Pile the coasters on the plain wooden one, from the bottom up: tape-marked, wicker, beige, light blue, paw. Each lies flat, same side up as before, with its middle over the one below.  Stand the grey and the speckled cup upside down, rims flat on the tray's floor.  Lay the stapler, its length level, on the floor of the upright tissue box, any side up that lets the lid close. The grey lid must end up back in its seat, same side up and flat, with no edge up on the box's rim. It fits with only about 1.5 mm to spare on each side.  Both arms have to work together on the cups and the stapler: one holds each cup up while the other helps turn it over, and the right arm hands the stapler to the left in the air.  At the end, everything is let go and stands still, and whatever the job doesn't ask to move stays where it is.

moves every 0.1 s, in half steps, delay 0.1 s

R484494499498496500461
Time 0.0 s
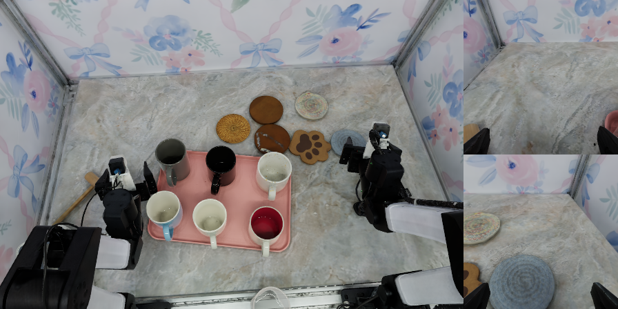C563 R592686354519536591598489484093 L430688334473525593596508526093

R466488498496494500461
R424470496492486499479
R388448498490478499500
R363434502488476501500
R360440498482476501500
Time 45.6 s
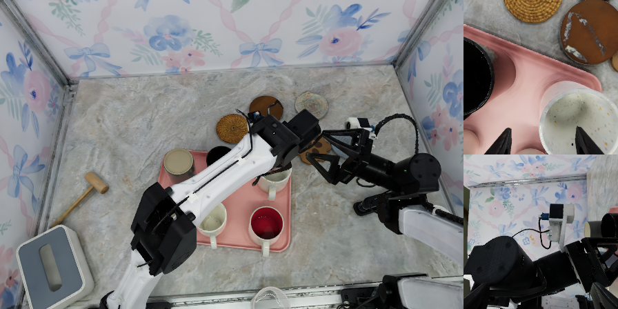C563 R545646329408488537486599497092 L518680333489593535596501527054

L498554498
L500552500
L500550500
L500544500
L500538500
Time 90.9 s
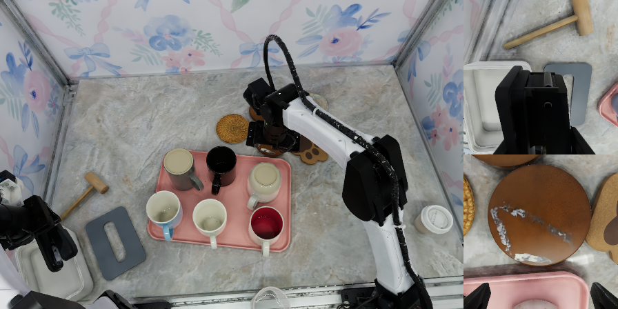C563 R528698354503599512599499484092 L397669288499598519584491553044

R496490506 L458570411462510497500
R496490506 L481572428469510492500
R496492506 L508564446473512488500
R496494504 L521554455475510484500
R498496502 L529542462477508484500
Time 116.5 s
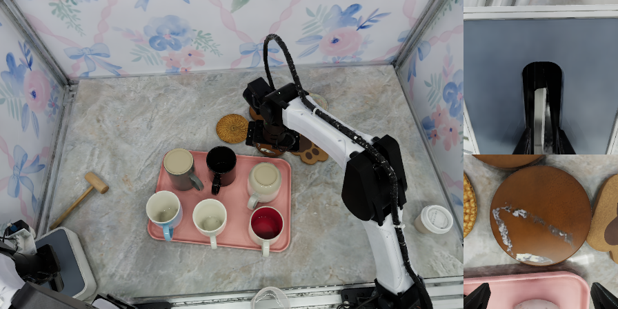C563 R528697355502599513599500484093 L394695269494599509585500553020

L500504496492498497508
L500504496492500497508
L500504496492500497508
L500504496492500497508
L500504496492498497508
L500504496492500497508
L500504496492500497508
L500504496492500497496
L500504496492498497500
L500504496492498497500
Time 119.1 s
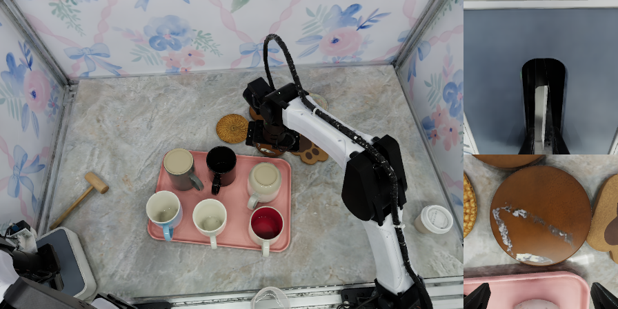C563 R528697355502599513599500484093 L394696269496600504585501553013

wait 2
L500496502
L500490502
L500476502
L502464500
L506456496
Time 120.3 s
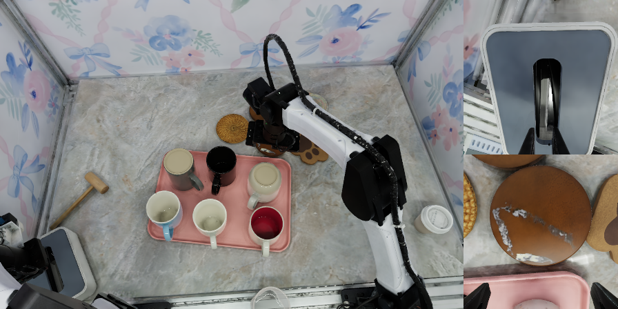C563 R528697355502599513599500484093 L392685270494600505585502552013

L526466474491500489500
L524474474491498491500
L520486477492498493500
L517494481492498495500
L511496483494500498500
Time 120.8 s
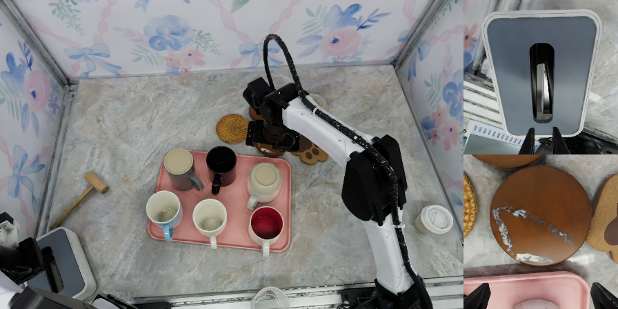C563 R528697355502599513599500484093 L394680268499600503585500552013

L509496485
L507496486
L507494486
L507496488
L505498492
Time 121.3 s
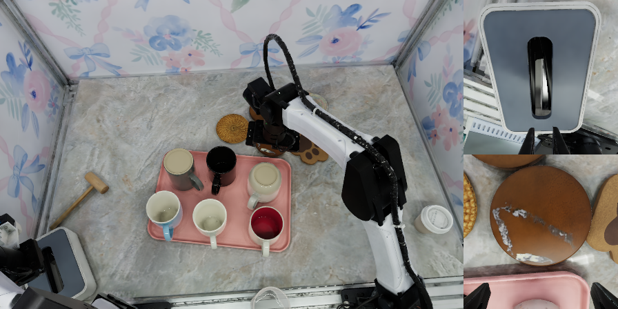C563 R528697355502599513599500484093 L395680267499600502585499552013

L502500496
hold
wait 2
R500506500
R502510500500498500500
R502524500
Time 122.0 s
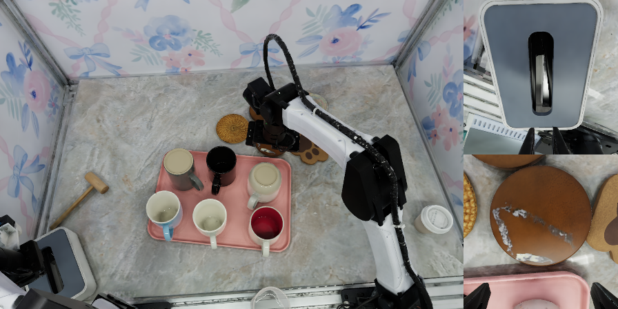C563 R528697355502599513599500484093 L396679266499600501585500552013

R504534500502496502500
R502540500
R500536504
R493528510506498504500
R493524512506498504500
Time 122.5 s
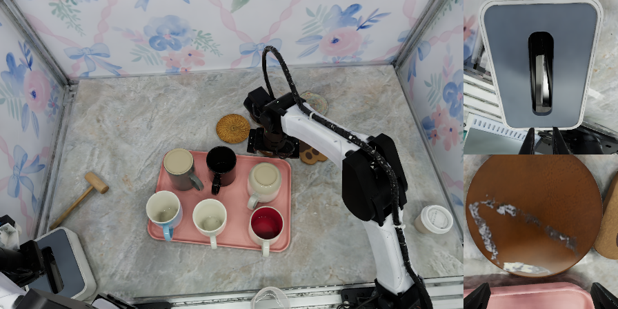C563 R529704353503599511599499485093 L396679266499600501585500552013

R493520510
R498518506
R498516504
R500518502
R500520502
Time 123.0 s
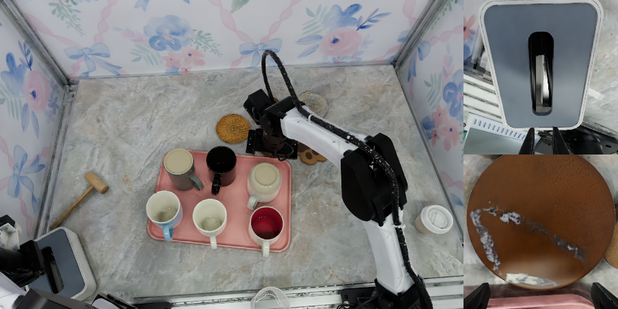C563 R528707354501599514599501486093 L396679266499600501585500552013

R500526500
R502528498
R502526498
R502522498
R500520500
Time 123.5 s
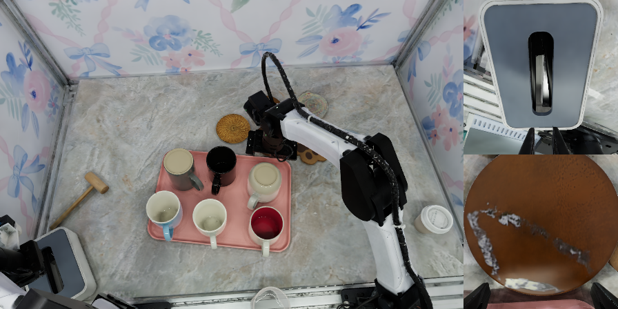C563 R528708354501599515599501486093 L396679266499600501585500552013

R502520498
R502520498
R502520498
R502518496
R502518496
R502516496
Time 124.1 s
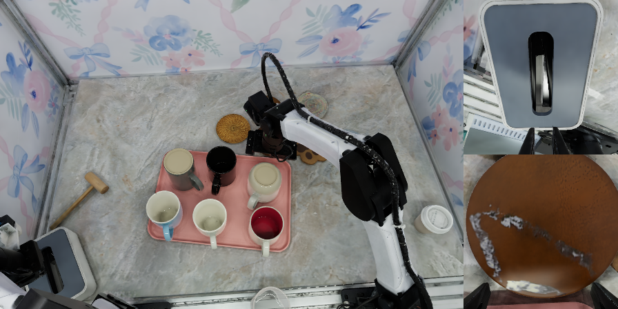C563 R528708355501599515599502486093 L396679266499600501585500552013

R502516496
R502514496
R502508498
R502506498
R502506498
R502506498
R502504498
R504502500
R504500500
R506500502
R506498504
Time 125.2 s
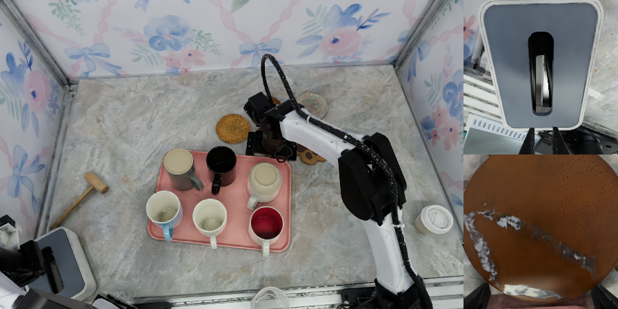C563 R528709355500599514599501486093 L396679266499600501585500552013

R507498509
R507498511
R507498513
R507498513
R507498511
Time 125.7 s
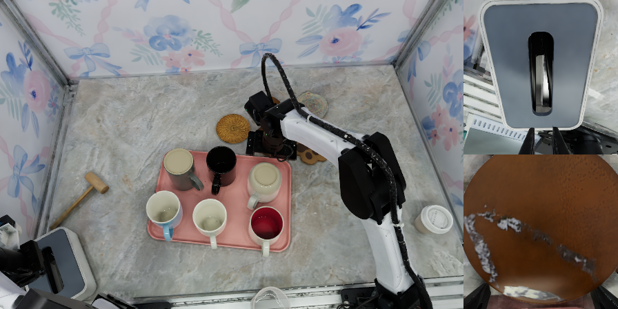C563 R528709355500599513599502487093 L396679266499600501585500552013

R507498511
R507498511
R507498509
R507498509
R508498507
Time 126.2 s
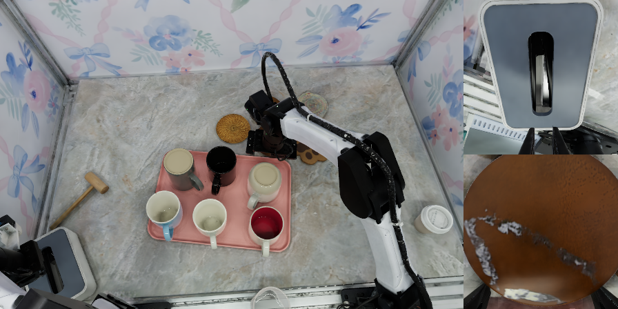C563 R528709355500599513599502487093 L396679266499600501585500552013

R508498507
R506498504
R506498504
R506498504
R506498504
R506498506
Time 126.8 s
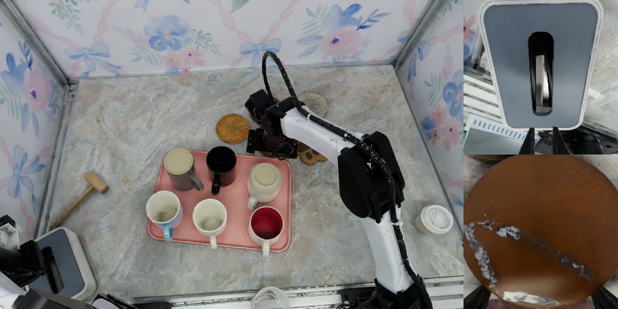C563 R528709356500599513599502487093 L396679266499600501585500552013

R505500508
R505500510
R503500512
R501500508
R500500506
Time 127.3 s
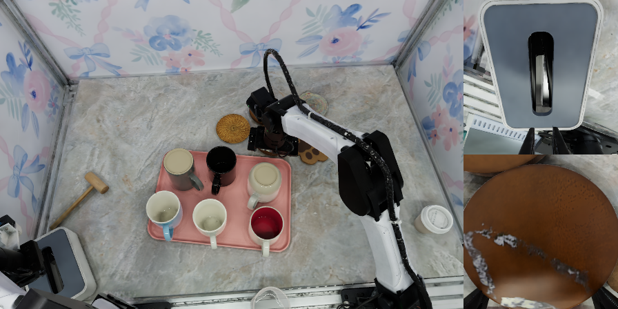C563 R529709358501599514599501486093 L396679266499600501585500552013

hold
hold
hold
hold
R498500500498498502495
R498500500498498502495
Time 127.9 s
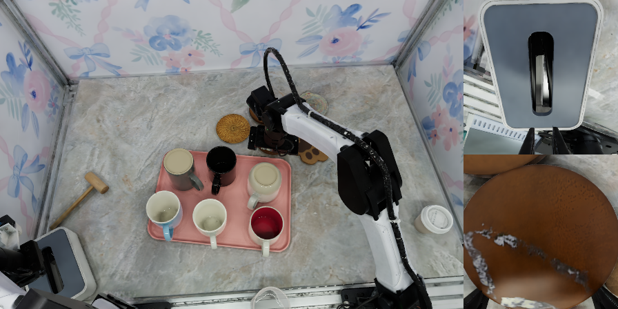C563 R530709359502599514599500486093 L396679266499600501585500552013

R498500500498500502495
R498500498500500502508
hold
hold
hold
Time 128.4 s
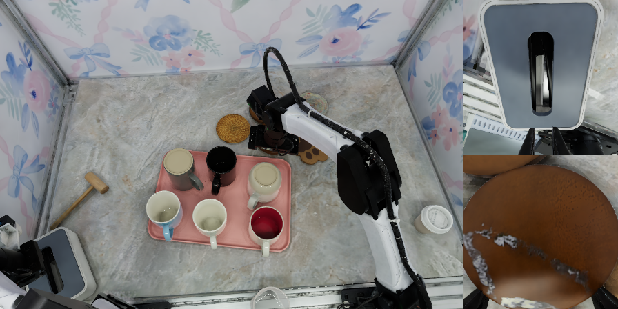C563 R530709359501599514599500487092 L396679266499600501585500552013

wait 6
R498498498500500502490
R498494496
R498484494
R498474494
R499460492504492500490
R499444490508486501490
R499428488516476501490
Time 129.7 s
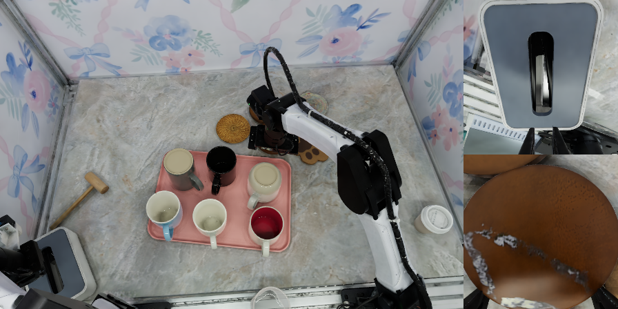C563 R530709359501599514599500488092 L396679266499600501585500552013

R497410488522470504490
R492406499526472506490
R485404515529476508490
R480420521525482508490
R481436517522488506490
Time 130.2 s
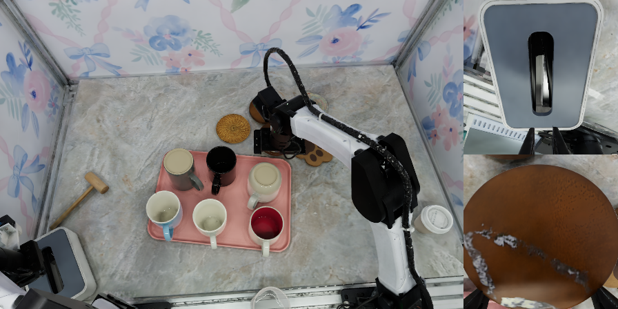C563 R532703356499598518600500501092 L396679266499600501585500552013

R482444521520490505490
R484444527520490505490
R482438549524484506490
R483432569528480506490
R481428595531474508490
